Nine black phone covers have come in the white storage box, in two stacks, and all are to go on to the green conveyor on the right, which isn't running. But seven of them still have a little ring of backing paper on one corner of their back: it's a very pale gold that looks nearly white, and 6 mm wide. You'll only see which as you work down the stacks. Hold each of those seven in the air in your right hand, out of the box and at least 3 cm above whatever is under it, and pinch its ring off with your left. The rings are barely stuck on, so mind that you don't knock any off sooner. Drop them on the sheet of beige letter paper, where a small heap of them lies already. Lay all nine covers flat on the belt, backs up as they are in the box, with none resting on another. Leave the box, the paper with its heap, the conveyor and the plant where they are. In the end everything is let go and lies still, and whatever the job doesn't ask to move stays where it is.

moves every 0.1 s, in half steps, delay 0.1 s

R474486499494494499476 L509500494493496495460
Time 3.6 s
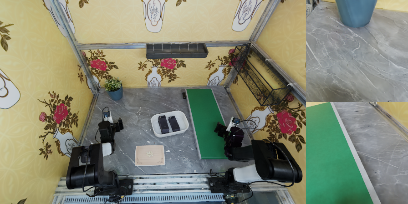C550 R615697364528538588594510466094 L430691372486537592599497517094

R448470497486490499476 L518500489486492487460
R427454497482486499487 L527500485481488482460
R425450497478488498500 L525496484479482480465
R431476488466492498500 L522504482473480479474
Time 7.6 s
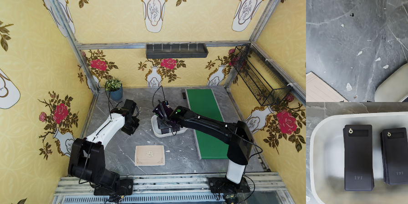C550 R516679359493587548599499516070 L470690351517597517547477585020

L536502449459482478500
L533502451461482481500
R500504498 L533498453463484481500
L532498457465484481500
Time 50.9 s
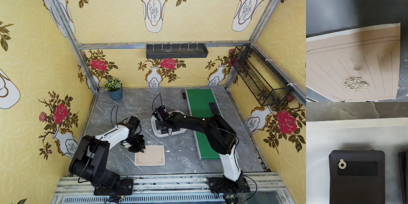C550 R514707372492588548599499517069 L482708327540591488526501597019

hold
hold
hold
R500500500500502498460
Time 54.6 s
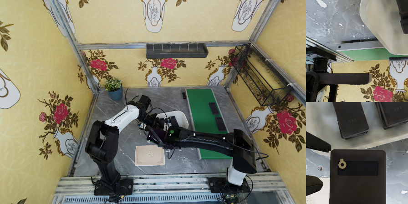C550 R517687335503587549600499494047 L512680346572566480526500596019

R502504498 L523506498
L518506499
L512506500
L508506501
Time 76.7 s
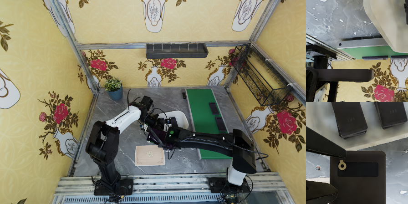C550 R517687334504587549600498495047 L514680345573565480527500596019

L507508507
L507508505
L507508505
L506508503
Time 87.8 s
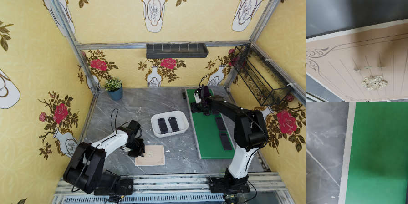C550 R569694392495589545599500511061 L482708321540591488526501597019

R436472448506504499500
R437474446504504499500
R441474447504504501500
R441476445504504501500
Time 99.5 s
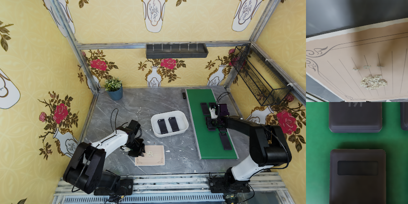C550 R595707373501588547600499499047 L482708321540591489526501597019

R496500501
R496500501
hold
hold
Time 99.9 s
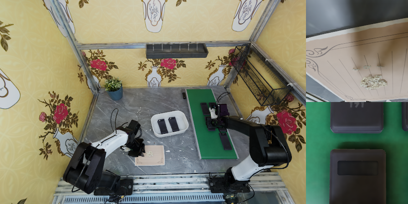C550 R595707373500588548600500500047 L482708321540591489526501597019

hold
hold
hold
hold
R502498500500500500515
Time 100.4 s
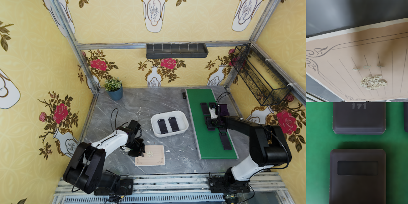C550 R594707373500588548600500500047 L482708321540591489526501597019

R502500500500500500515
R500498500500500500514
hold
hold
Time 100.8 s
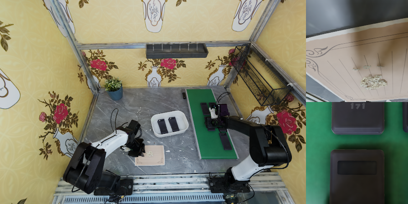C550 R595707373500588548600500500061 L482708321540591489526501597019

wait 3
R500480500
R500460500
R486422499
R471386503504498499500
R445400498504496499500
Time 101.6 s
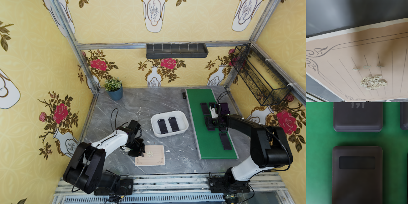C550 R594703373500588547600500501061 L482708321540591489526501597019

R426440485500494500500
R418482471492496499500
R450498475492502499500
R452492485496504497500
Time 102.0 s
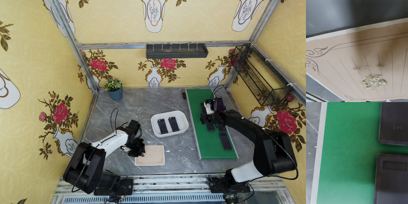C550 R581693372495588548600501509061 L482708321540591489526501597019

R445488492500504498500
R428486493502500498500
R443488498
R449492499502504498500
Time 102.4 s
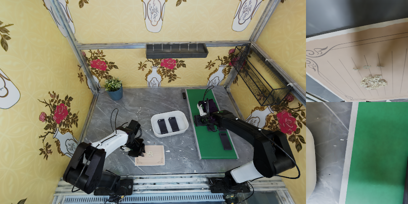C550 R568692368492588547599501515061 L482708321540591489526501597019

R443494498500504498500
R427494497500502498500
R443494498
R447494499500504498500
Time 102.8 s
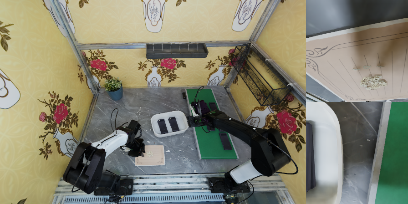C550 R557692367490588547598501518061 L482708321540591489526501597019

R444494496501504496500
R431494498503502496500
R442494498
R458496498503504496500
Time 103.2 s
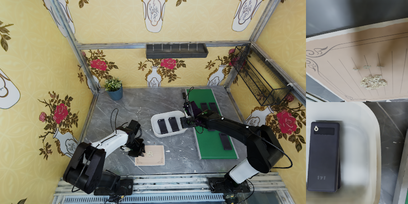C550 R547692365489588546598501522061 L482708321540591489526501597019

R467496502501504496500
R465494502
R467496502
R475496502503504496500
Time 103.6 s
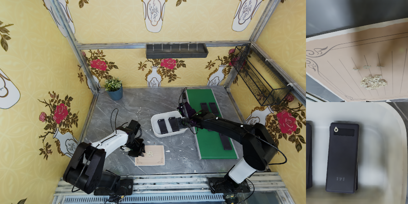C550 R541692365488588546597501523061 L482708321540591489526501597019

R483498503
R485498503
R485496503503504496500
R483496505
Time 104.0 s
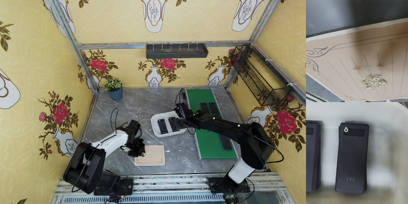C550 R538692364488588546597501524061 L482708321540591489526501597019

R483496503
R489496506
R495496505
R501496506500506498500
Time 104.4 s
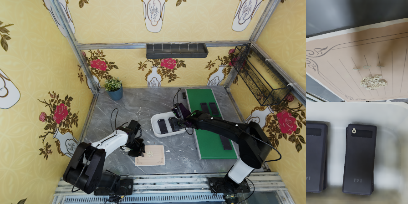C550 R536692364488588546597501524061 L482708321540591489526501597019

R501496506
R501496506
R501496506
R501498506
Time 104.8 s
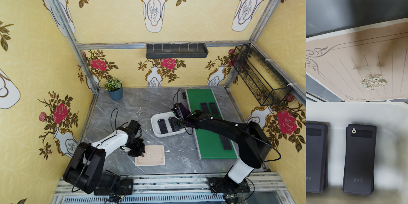C550 R536691364488588546597501523061 L482708321540591489526501597019

hold
hold
hold
hold
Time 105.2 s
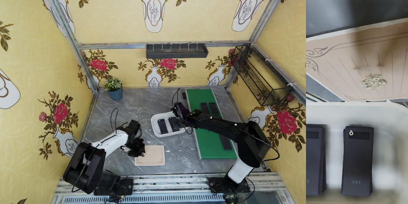C550 R536692365490588546598500522061 L482708321540591489526501597019

hold
hold
R495524517500502500509
R494548533500506500509
R491566547502510500505
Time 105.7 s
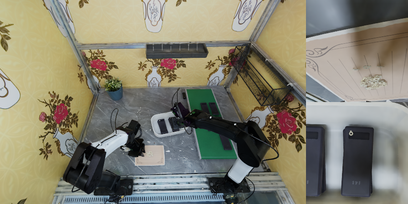C550 R535694366491589546598499521069 L482708321540591489526501597019

R494554544504510503500
R494540544505508505500
R495528542507506505500
R493528537507504505500
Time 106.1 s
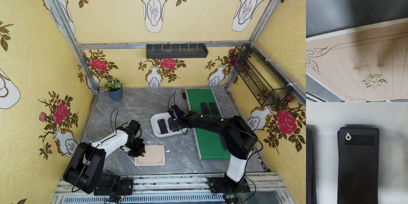C550 R534704369494589544598498519069 L482708321540591489526501597019

R497528530507502505500
R499522526505502505500
R502518523506502503500
R503522517
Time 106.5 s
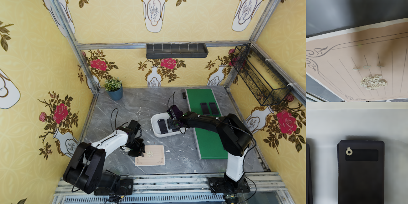C550 R533708373493588547598499517069 L482708321540591489526501597019

R504524513
R506522513
R506522513
R508516512
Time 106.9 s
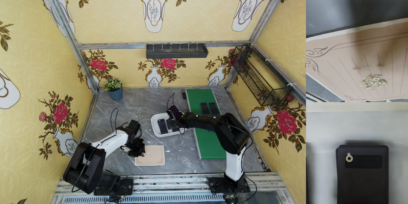C550 R532711374493588547598499517069 L482708321540591489526501597019

R508512510
R509508508
R509508506
R509508506
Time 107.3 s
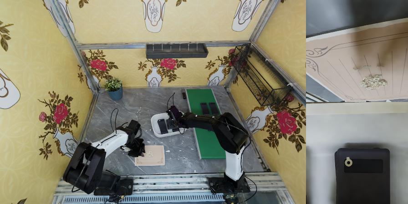C550 R532711375492588547599499517069 L482708321540591489526501597019

R509508504
R508508501
R507508497
R505508495
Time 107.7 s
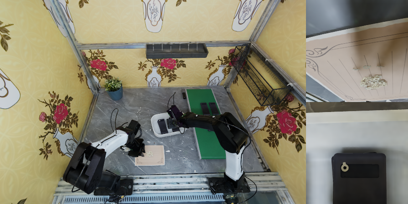C550 R533711376492587548599500516069 L482708321540591489526501597019

R503506496
R502504498
hold
hold
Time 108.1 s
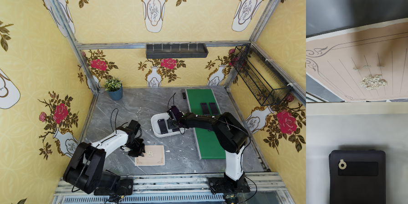C550 R533712376493588548599499517069 L482708321540591489526501597019

hold
R498500500500500502460
R498500500500500502460
R498500500500500502460
R498500498498500500460
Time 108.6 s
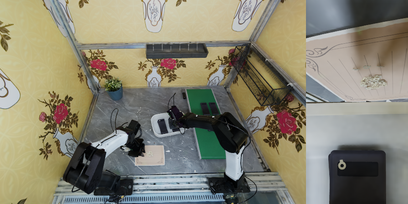C550 R533712376493588548599499517047 L482708321540591489526501597019

R498486500500500500460
R498474498500500502460
R499446496
R499416492
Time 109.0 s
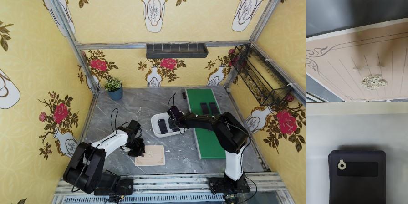C550 R534712376493588547599499517047 L482708321540591489526501597019

R499396492
R494376489
R491372482
R492384476
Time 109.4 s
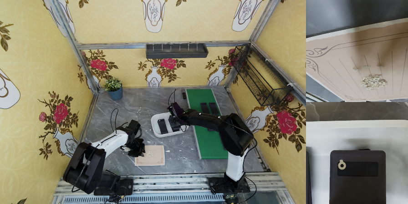C550 R534700375493588547599499517047 L482708321540591489526501597019

R486412453500506502490 L513482519497500491500
R476438431500510500490 L525462539495500483500
R471454415500514500490 L537446553492500474500
R472460416502518500490 L538440558491500472500
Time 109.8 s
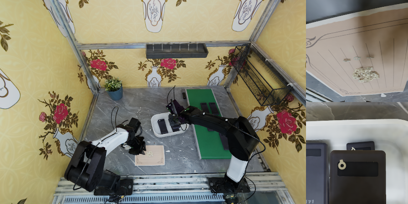C550 R530693367494589546599498517047 L485703327545589489525499597019

R478464421504522503490 L538440548487502469500
R484466422506526503490 L541440544485502469500
R484470420506526503490 L541440544485502469500
R486472418506526501490 L541440544485502469500
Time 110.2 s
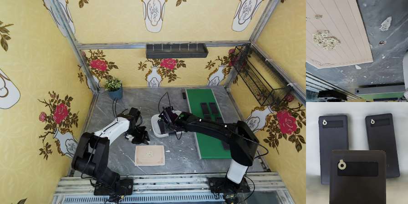C550 R523691354496589546599499511047 L491694337556582487525498597019

R486472420506526501490 L541438546483502469500
R486470420506526501490 L549442541483502469500
R484468422508526501490 L559446535483502469500
R482466430508524503490 L561452525485502471500
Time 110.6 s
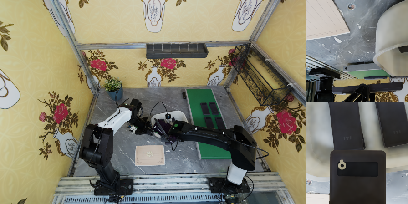C550 R518691340500589545600498504047 L498685346567573484526497597019

R492470456508522501490 L547466512486500477500
R506478481506518499490 L549480497486500485500
R513484498507514497490 L547494488488500490500
R512486502505510497490 L551498489491500494500
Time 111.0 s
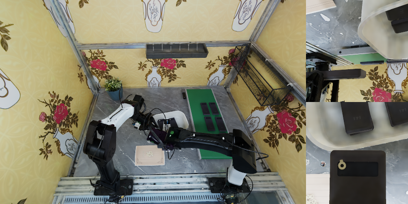C550 R516689334501589546600500498047 L504681347571567481527499596019

R509486504505506497490 L545500496493498495500
R508486503505506497490 L537502499495496495500
R506488503505504497490 L530504501495496495500
R504490503 L528504501495496495500
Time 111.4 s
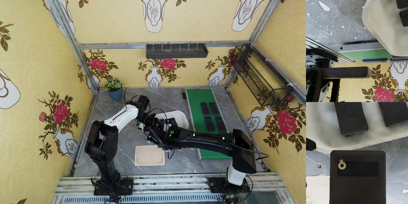C550 R517688334503588548600499495047 L510680346572567480527499596019

R504496503 L527506499495498495500
L525506496494498497500
L523508496494498497500
L517508497494498497500
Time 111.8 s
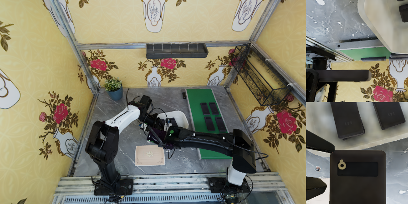C550 R517687335505587548600498494047 L513680346573566481526499596019

L513510498
L507510497
L507510497
L505510495
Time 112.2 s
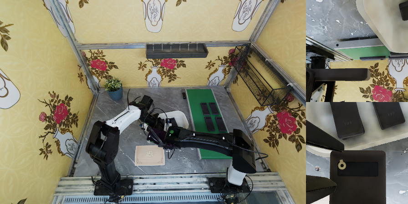C550 R517687335505587548600498494047 L514680346573566481526499597019

L505510495
L505508497
L504504499
L504502499
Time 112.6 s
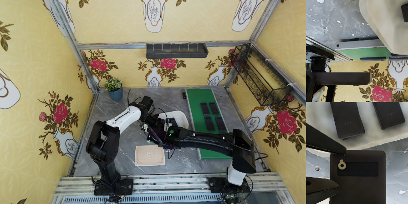C550 R517687335505587548600498494047 L514681346573565481525501597019

hold
hold
hold
hold
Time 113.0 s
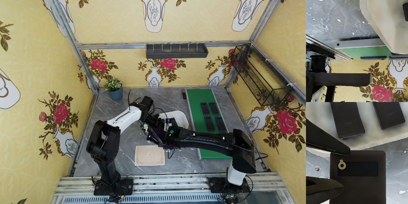C550 R517687335505587548600498494047 L515681345574565480526501597019

hold
L502506500
L506512499
L508516499
L506518501
L504518503
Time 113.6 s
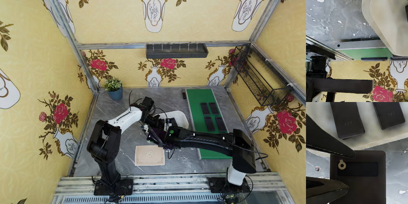C550 R517687335505587548600498494047 L516683345573565479526502597019

L501514504
L501510504
L499504504
L499504504
